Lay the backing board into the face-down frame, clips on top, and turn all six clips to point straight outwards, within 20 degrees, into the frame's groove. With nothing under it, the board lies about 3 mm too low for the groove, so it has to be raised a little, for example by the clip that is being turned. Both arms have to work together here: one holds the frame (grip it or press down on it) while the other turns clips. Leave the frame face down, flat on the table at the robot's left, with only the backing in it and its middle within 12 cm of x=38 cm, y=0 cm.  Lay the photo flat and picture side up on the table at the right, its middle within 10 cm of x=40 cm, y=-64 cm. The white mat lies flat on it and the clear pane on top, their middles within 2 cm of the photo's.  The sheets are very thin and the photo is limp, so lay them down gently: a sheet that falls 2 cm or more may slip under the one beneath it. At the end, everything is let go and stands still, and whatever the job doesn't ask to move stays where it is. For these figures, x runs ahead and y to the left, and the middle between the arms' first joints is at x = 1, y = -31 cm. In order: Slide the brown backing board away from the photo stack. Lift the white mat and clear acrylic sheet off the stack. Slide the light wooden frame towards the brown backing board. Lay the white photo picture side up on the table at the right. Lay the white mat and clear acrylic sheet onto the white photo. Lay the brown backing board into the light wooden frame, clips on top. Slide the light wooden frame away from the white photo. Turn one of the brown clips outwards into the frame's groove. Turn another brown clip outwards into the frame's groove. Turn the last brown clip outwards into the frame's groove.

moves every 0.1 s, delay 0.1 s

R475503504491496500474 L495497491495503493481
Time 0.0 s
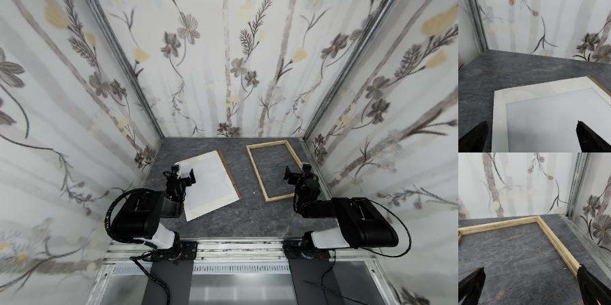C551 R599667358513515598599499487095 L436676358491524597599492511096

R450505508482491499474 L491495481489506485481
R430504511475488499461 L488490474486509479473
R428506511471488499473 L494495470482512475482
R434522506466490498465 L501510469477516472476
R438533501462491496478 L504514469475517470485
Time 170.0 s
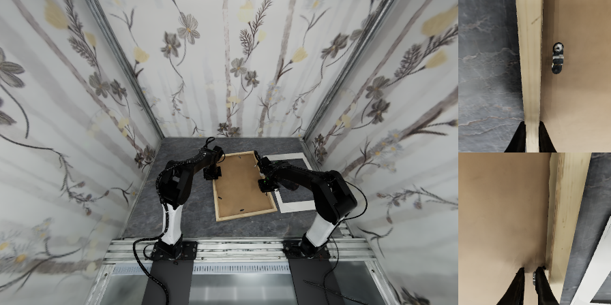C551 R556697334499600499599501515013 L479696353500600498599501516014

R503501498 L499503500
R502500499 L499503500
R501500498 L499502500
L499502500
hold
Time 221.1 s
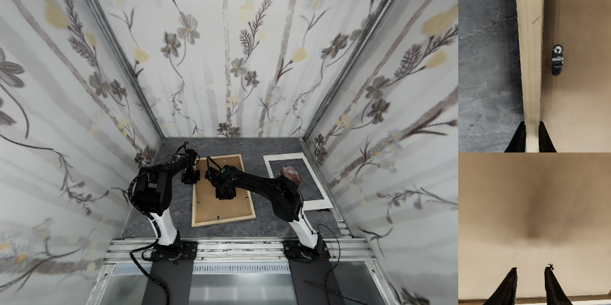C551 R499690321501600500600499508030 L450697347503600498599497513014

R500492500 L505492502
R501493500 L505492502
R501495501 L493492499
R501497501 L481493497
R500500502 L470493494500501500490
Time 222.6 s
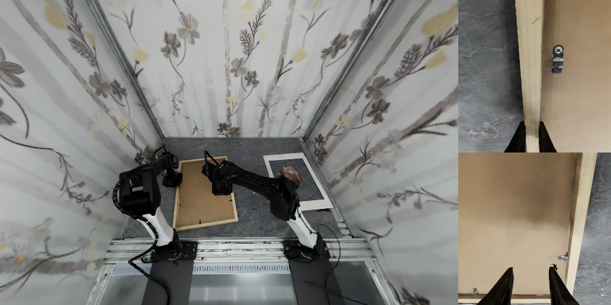C551 R493684325496600503600504508036 L425697341505600496599495514014

R505520503496499495500 L475495497503505504490
R506521501496499495500 L477495497503505504490
R506520501496499495500 L479496498502504504490
R506520500497499495500 L480497499502504504490
R506520500497499495500 L482497499502504504490
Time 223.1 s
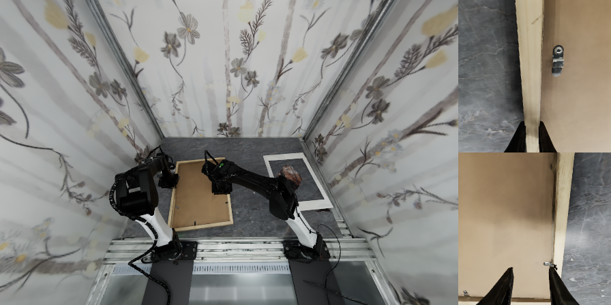C551 R493684326496600503600504508036 L420697340505600496599495512014

R506520500497499495500 L482498499503504504490
R506520500497499495500 L481499499502503503490
R506518500497500495500 L483499499502503503490
R505511500498500497500 L484499499502503503490
R503504500 L487499500502503503490
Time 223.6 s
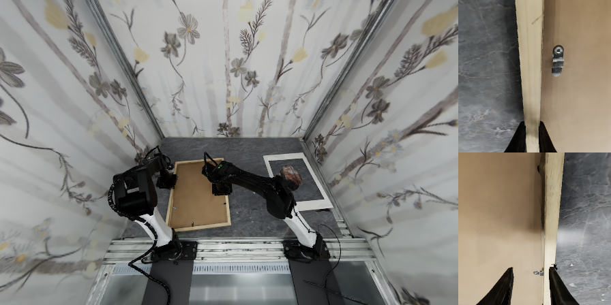C551 R494689326500600501600500508036 L417697339505600496599495511014

L488499500502503503490
L488499500502503503490
L488499500502503503490
L488499500502503503490
L488499500502503503490
L488499500502503503490
L488499500502503503490
L488499500502503503490
L488499500502503503490
L488499500502503503490
R500498500 L488499500502503503490
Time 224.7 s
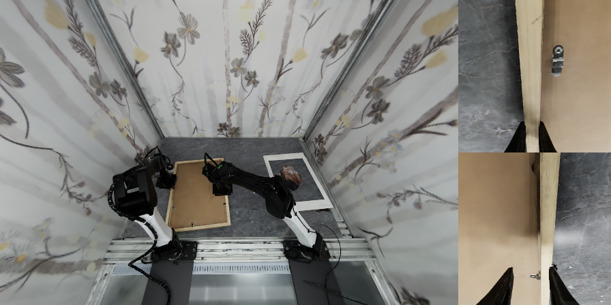C551 R495690326501600500600499508036 L417697339505600496599495511014

R500498500 L488499500502503503490
R500498500 L488499500502503503490
R499497500 L488499500502503503490
R499497500 L488499500502503503490
R499497501 L488499500502503503490
R499497501 L488499500502503503490
R499497501 L488499500502503503490
R499497500 L488499500502503503490
R499497501 L488499500502503503490
R499497500 L488499500502503503490
R499497501 L488499500502503503490
R499497501 L488495500502503503490
R499497501 L488492500502503503490
R499498501 L488492500502503503490
R499498501 L488492501502503503490
R499498501 L488492501502502503490
R498498501 L488492501502502503490
R499498501 L489492502502502503490
L490492502502502503490
L491494502503502503490
L494495504503502503490
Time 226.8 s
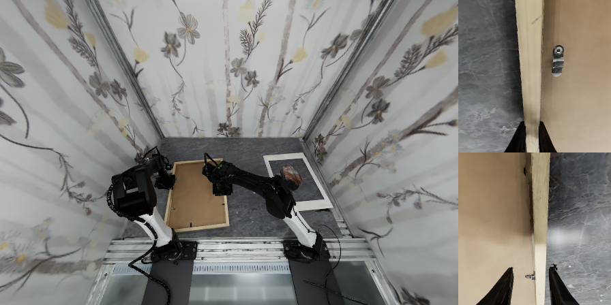C551 R495690326501600500600499508036 L415697338504600496599496511014

L497497505503502502490
L498499505503502502490
L498499505503502502490
L498499505503502502490
L498498504502502502490
L499498504502502502490
L499498504502502502490
L499498504502502502490
L499499503502502502490
L498499503502502502490
L498499503502502502490
L498499503502501502490
L498499503
L498499503
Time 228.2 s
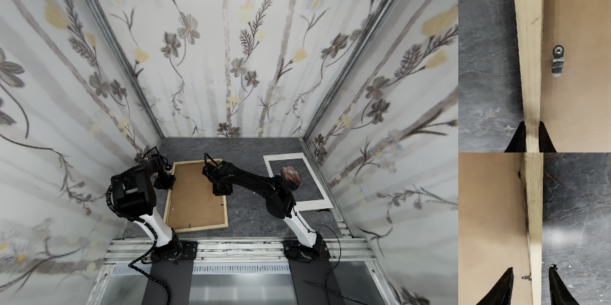C551 R494690326500600500600500508036 L414697338503600496599497510014

L499499503
L499499503
L500499502
L500499502
L500499502
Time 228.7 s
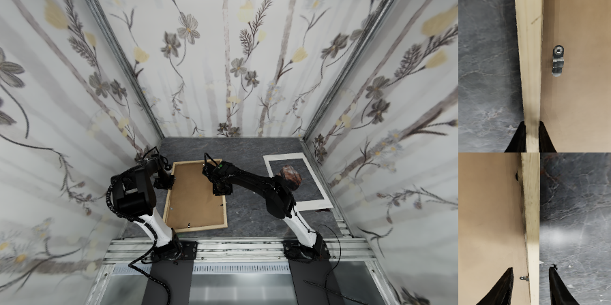C551 R494690326500600500600500508036 L414697338502600497600499510014

L501499502
R500503500 L502499501
R500506499 L503499501
R501509499500499499500 L504499501501498499490
R502512498 L505499500
R504514497 L506499500
R504515497499498498500 L508499499500497499490
R504516497499498498500 L508500499500497498490
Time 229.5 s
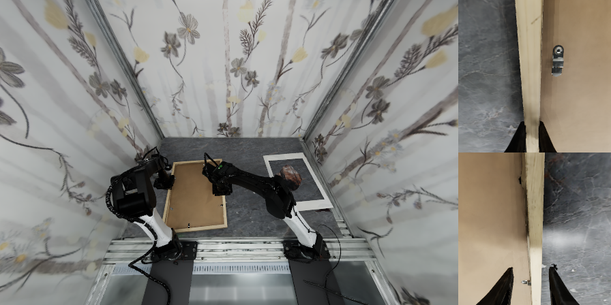C551 R494691327499600501600501508036 L414697338501600497600499509014

R504516497499498498500 L507500499500497498490
R504513497 L508499499500497497490
R504510497 L508499499500497497490
R503508498 L508500499500497497490
R504507498 L508500499500497497490
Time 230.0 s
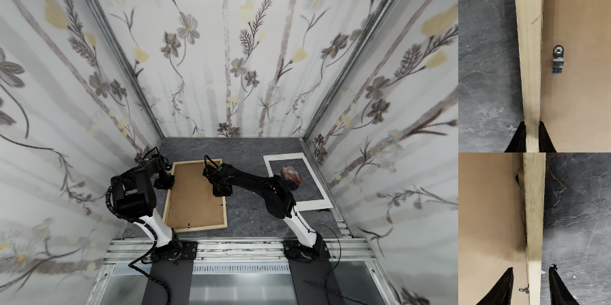C551 R494694327499600501600501510036 L414697338500600498600500509014

R504507497 L507500499500497497490
R504507497 L507499499499498497490
R503506498 L506500499499498498490
R501504499 L505500499499498498490
R501503499 L504500498499498498490
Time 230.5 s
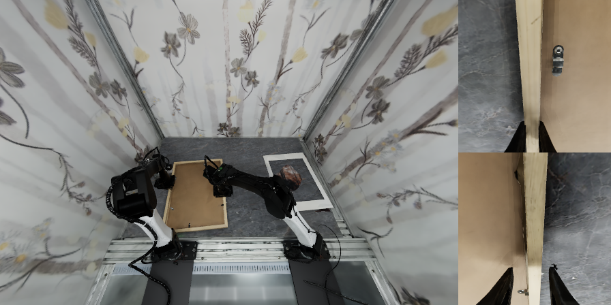C551 R495695326500600500599500510036 L415697339500600498600501509014

R501503499 L502499498499498498490
R501503499 L502499498499498498490
L502500498499498498490
L502500498
L501499499
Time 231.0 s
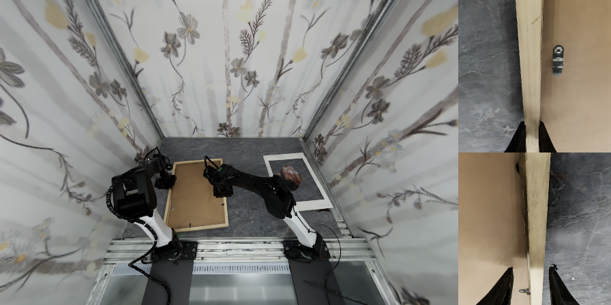C551 R495695326501600500599499510036 L415697339500600498599500511014

L501499499
hold
L502499500
L502500500
L502500500
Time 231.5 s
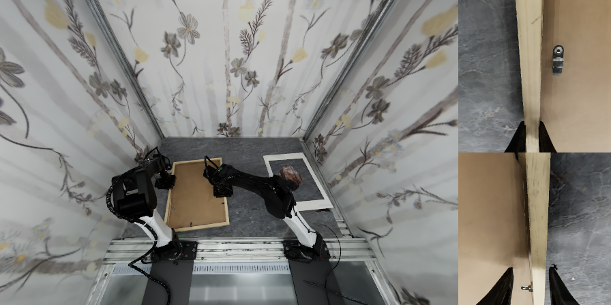C551 R495695326501600500599499510036 L415697339500600498599500513014

hold
R502502501 L502500500
R503503501 L502500500
R505504502 L502500500
R506502503
R504500504
R502497504
R501497503
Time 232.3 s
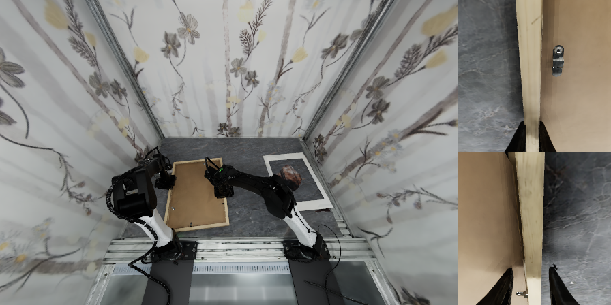C551 R496697326501600499599499511036 L415697339500600498599500512014

R502497503
R501497503
R501497503
R502497503
R501497503
R501497502
R500497502
R500497501
R500498500
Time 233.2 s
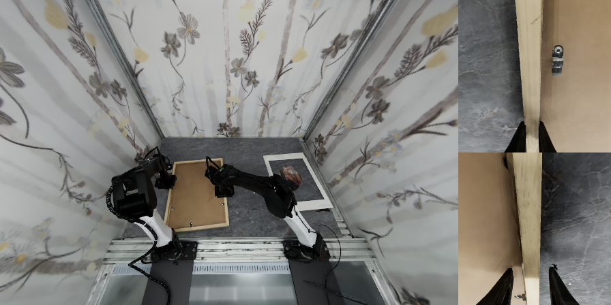C551 R497697326501600499599499510036 L415696339501600498599499511014

R500498500
R499498500
R499498500
R499498500
R499498500
R499498499
R499498499
R499498499
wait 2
R500499500500500501464
R500499500500500501464
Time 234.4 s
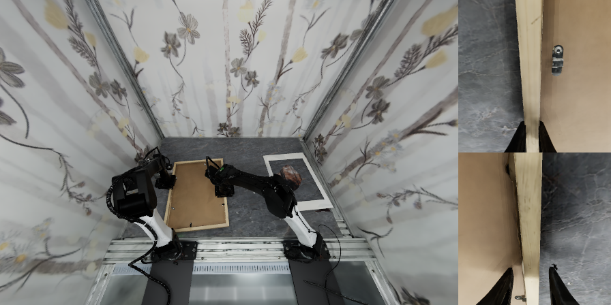C551 R497697327501600500599499510025 L416697339501600498599499510014

R499500500500500501487
R498500500500500501487
R498500500499500501487
R498500500
R498500500
R498500500
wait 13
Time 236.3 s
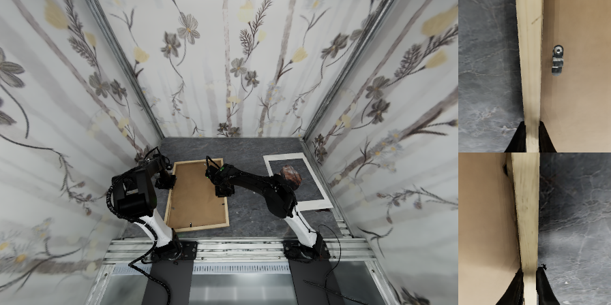C551 R497696327501600500599499511014 L416697339502600498599499511014

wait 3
R499503500
R499504500 L499501500
R500504499
R500504499
R500504499 L499501500500500501515
R500505499 L499501500500500500515
R500505499 L499494500500500500513
R500504500 L498488499
R501504501 L499482500500504501500
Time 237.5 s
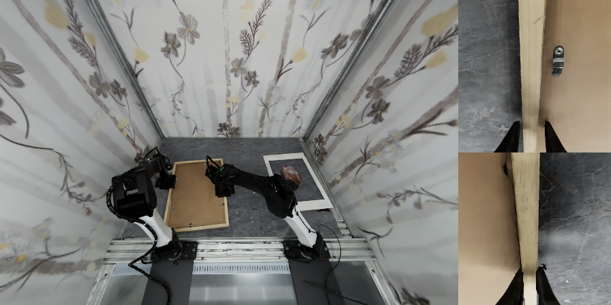C551 R497696326501600499599499511014 L416696339503600498599498514027

R501504501 L499477502501505502500
R501504501 L508477509501517502500
R501504500 L516479515502529502500
R502503500 L526483522502544502500
R502503500 L532488525501554502500
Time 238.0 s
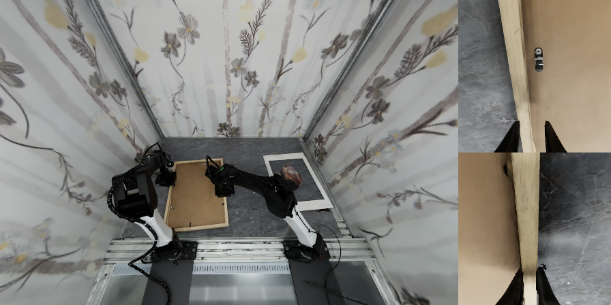C551 R497696327500600499599500510014 L419691342502600498600498502027

R503502500 L534494526500559502494
R502502499 L534499526499562502494
R502502499 L533501526499563502495
R502501499 L532500528499564503500
R502501499 L532501532500564503500
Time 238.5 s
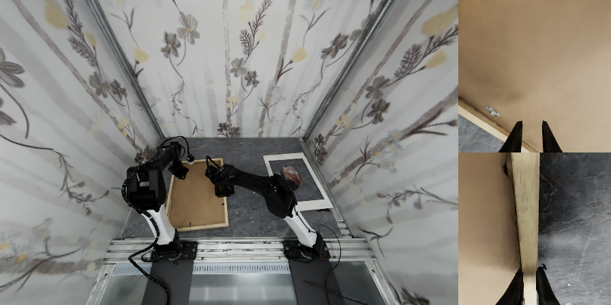C551 R497697327500600500599500510014 L434688354502600499579498439021

R502501499 L532503533500564503500
R502501499 L530506535499564503500
R502501499 L529507536499565503500
R502501499 L529509539499565503500
R502501499 L529510538499565503500
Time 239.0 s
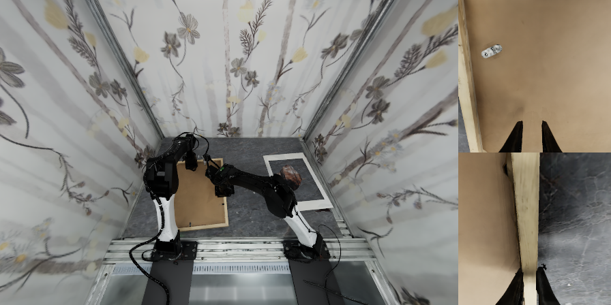C551 R497697327500600500599500510014 L448690371501600501518501402021

L530510537499566504500
L530511535498566504500
L519508519497549504500
L508507502495532504500
L498504487493518503500
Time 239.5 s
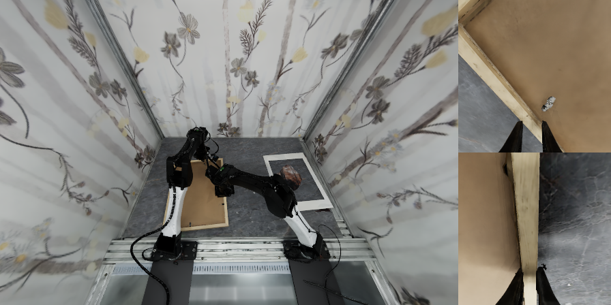C551 R497697327500600500599500510014 L460693388502600504454505411021

L496501491496512503500
L497502496498509502500
L498502497498507502500
L497502498499506502500
L497502499499504502500
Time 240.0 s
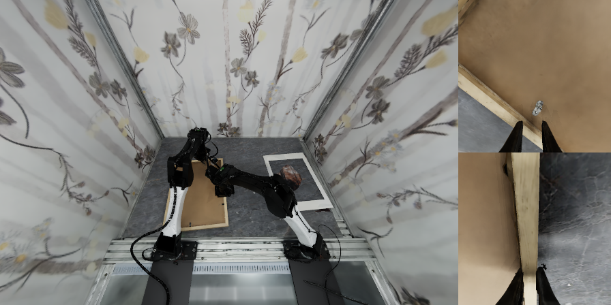C551 R497697327500600500599500510014 L460693386501600500444501417021

L498503500
L499503500
hold
hold
hold
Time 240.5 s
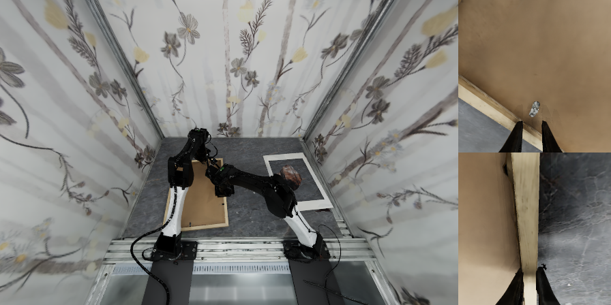C551 R497697327500600500599500510014 L460694386499600499442499419021

hold
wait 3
L501501497
L501502495499499500500
L501505495
L500504497
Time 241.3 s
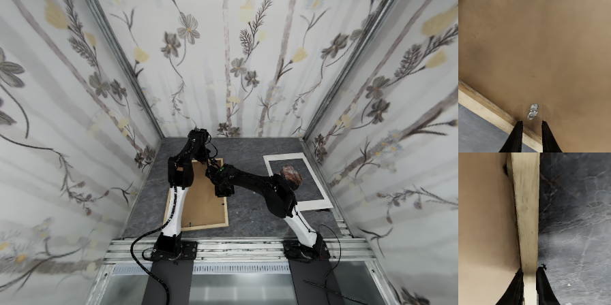C551 R497697327500600500599500510014 L460695385499600498442498419021

L500504499
L501504500
L501500502
L501498501
hold
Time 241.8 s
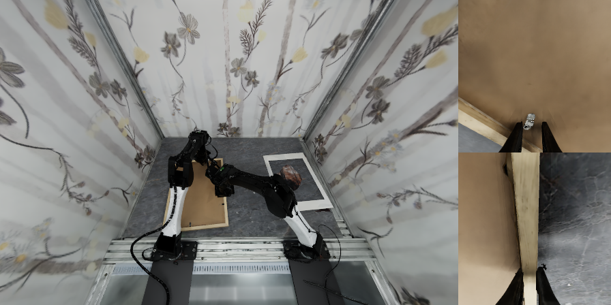C551 R497697327500600500599500510014 L459697384499600497442497419021

hold
hold
hold
hold
hold
hold
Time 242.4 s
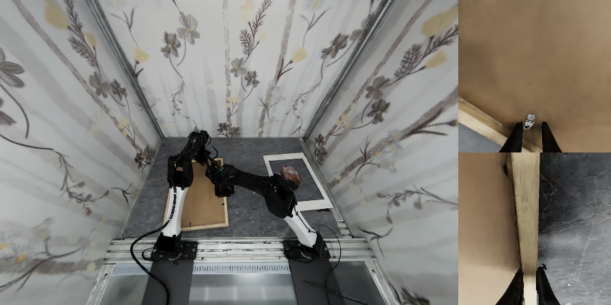C551 R497697327500600500599500510014 L459697384499600498442497418021

hold
hold
L501499500
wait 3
L501501500
L500501500
L500502500
L500502500
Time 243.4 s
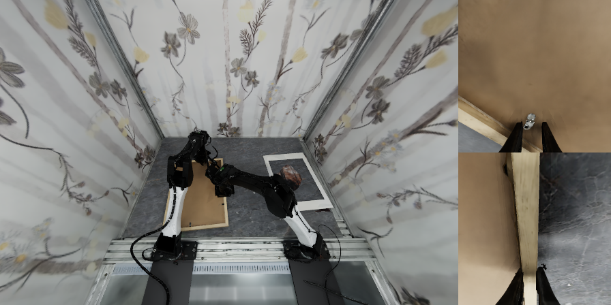C551 R497697327500600500599500510014 L459697384499600498443498418021

L500503500500500500479
L500503500499500500479
L498503497498500500490
L498503497498500500491
L498503497498500500491
L498503497
L499504497
L499504497
L499505497
L500500500500500500491
L500500500
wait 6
L502499498500492500491
L503498497500484500491
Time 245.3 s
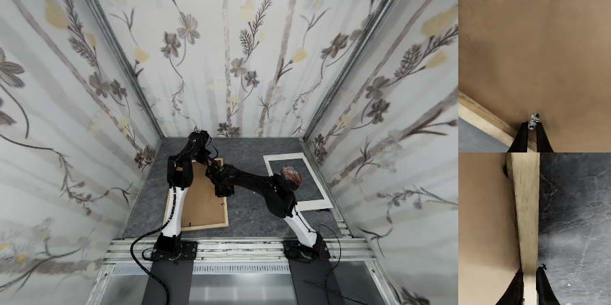C551 R497697327500600500599500510014 L460697385500600500443500418010

L503498497500465500491
L502499497500450500491
L502498497500439500491
L502498497500434500491
L501499497499431501491
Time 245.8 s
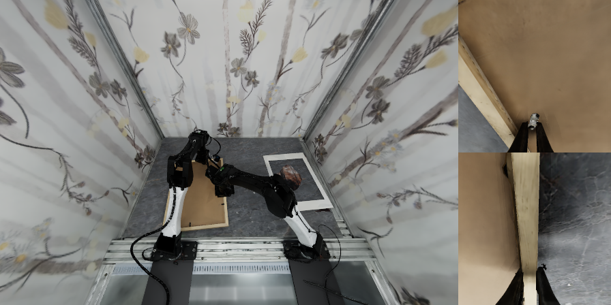C551 R497697327500600500599500510014 L460697385500600500487500401010

L501499497499429501491
L501498497499429501491
L501498497499428501491
L501498498499448501491
L501498499499467501491
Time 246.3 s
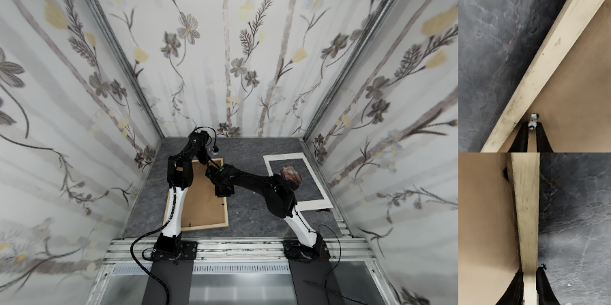C551 R497697327500600500599500510014 L460697385499600499563500423010

L501498499499483502491
L501498499499491502491
L501498499499495502491
L500498499
L500499499
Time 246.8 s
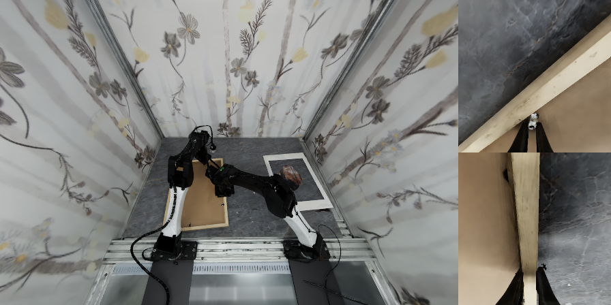C551 R497697327500600500599500510014 L460697384498600499578500438010

L500499499500492501491
L500500499500485500491
L500500499500480500491
L501500499500476500491
L500500499499474500491
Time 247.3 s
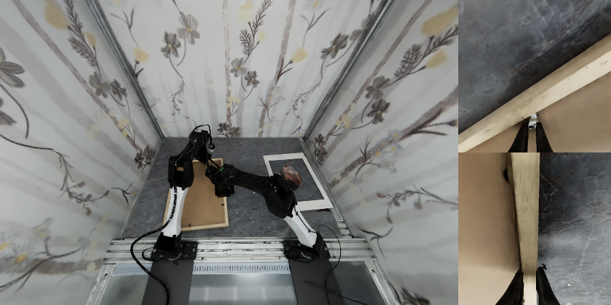C551 R497697327500600500599500510014 L460697384498600498586501449009

L500500499499473500491
L500501499499467500491
L500501499500460500491
L500501499500455500491
L500501499500452499492
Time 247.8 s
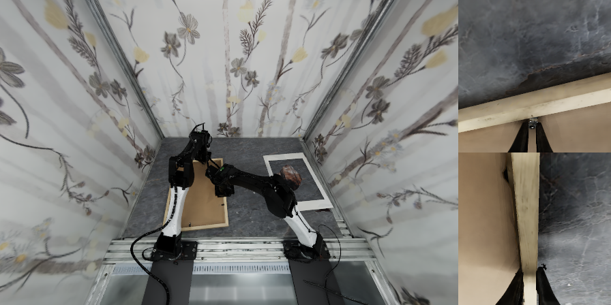C551 R497697327500600499599500510014 L460697385498600498599502485009

L500500500500500500492
L500500500500500500492
L500500500500505500492
hold
hold
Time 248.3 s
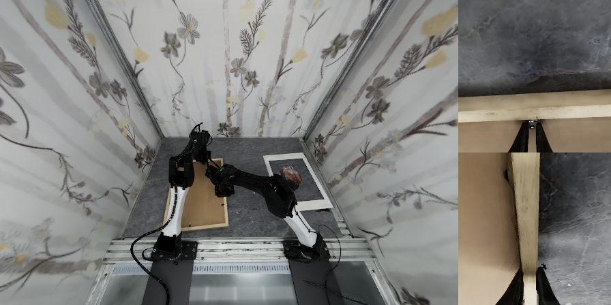C551 R497697327500600499599500510014 L460697385497600498600503502009

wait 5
L501500499499508499492
L501500499499516499492
L501500499499523499492
L501500499499527499492
L501500499499528499492
L500500499499529499492
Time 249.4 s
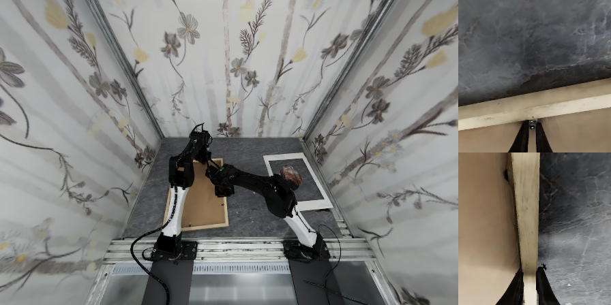C551 R497697327500600499599500510014 L460697384497600498599502483009

L500500499500530499492
L500500499500530499492
L500500499500530499492
L501499499500530499492
L501499499500522499492
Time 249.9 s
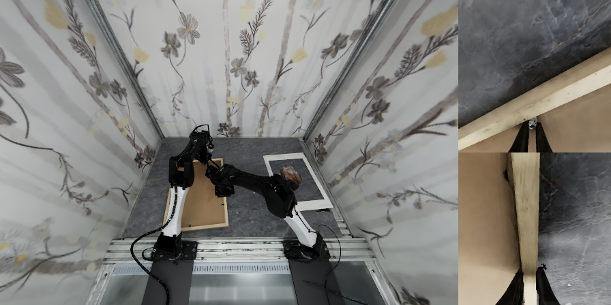C551 R497697327500600499599500510014 L460697384497600498587501451009

L500500499500514499492
L501500499500508499492
L501500499500504499492
L501500499500503499492
hold
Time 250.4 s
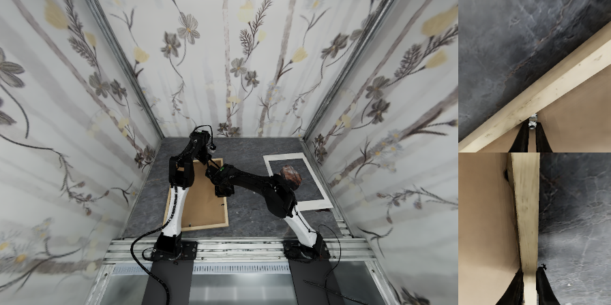C551 R497697327500600499599500510014 L460697384497600498580501439009

hold
hold
hold
L501500499500492499492
L501500499500484499492
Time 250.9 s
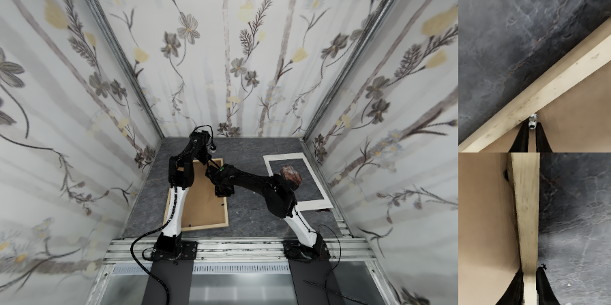C551 R497697327500600499599500510014 L460697384497600498578501438009

L501500499500477499492
L501500499500473499492
L501500499500471499492
L501500499500470499492
L501500499499463499492
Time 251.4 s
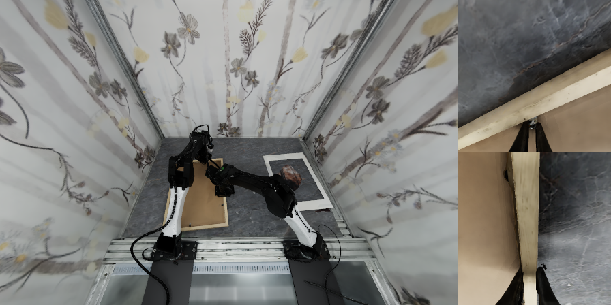C551 R497697327500600499599500510014 L460697384497600498591502458009

L500500499499457499492
L500500499499451499492
L501499499499448499492
L501500499499461499492
L501500499499474499492
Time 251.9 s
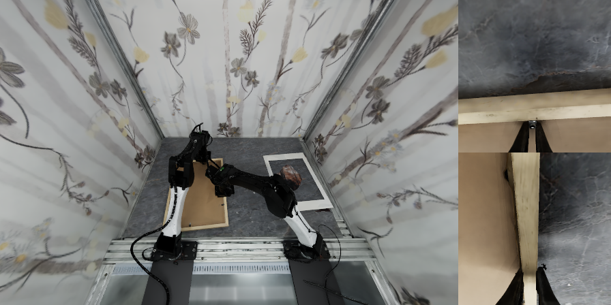C551 R497697327500600499599500510014 L460697384497600498600503504008

L500500499499485499492
L501500499498491499492
L501501499498494499492
L500500499498495499492
L500500499499497499492
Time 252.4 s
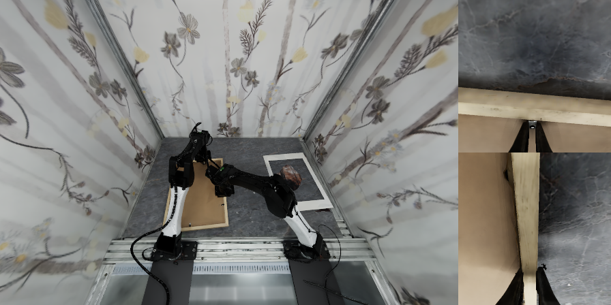C551 R497697327500600499599500510014 L461697385497600498598503520008

hold
hold
hold
L500500499499505499492
L501500499499510499492
L501500499499509499492
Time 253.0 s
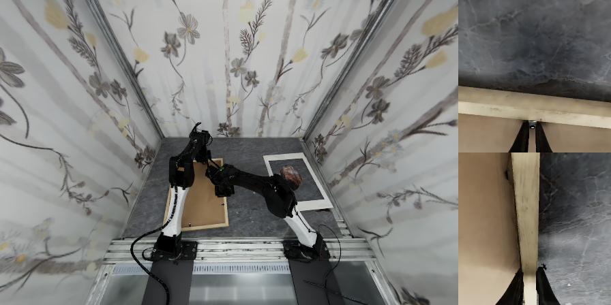C551 R497697327500600499599500510014 L461697385498600497598503521008

L501500499499508499492
L501500499499505499514
L501500499500504499508
L501500499500503500506
L498501506503503501500
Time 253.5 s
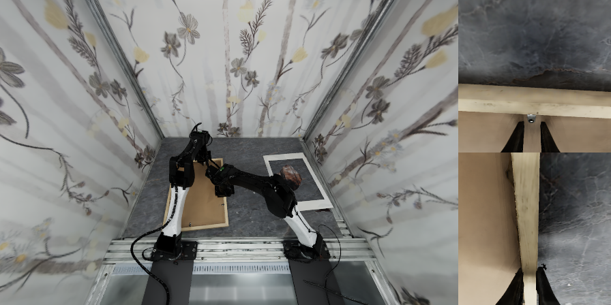C551 R497697327500600499599500510014 L462697383500600494599501516018

L497501507504503502500
L497501507504502502500
L498501506503501502500
L498494506503500501500
L497487506503500501500
